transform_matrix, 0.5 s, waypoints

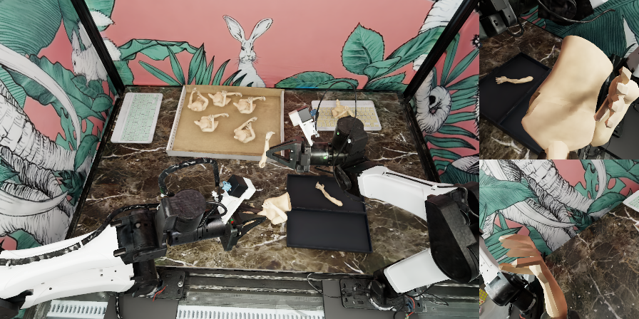R 280 -9 239, 2 100 -6, 77 -5 -63, 10. L 110 22 246, 32 -89 -32, -87 -41 27, 14. Camera -119 46 831, 54 3 -84, 5 -100 -1
right matrix: 0.635 0.772 0.021 0.280 0.031 -0.052 0.998 -0.009 0.772 -0.633 -0.057 0.239; gripper: 0.010
left matrix: 0.370 -0.873 0.317 0.110 -0.195 -0.407 -0.893 0.022 0.908 0.268 -0.320 0.246; gripper: 0.014

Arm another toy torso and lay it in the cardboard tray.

right matrix: 0.436 0.892 -0.119 0.229 -0.013 0.138 0.990 -0.001 0.900 -0.430 0.071 0.292; gripper: 0.000
left matrix: 0.476 -0.817 0.325 0.109 0.081 -0.327 -0.941 0.024 0.876 0.475 -0.089 0.258; gripper: 0.000
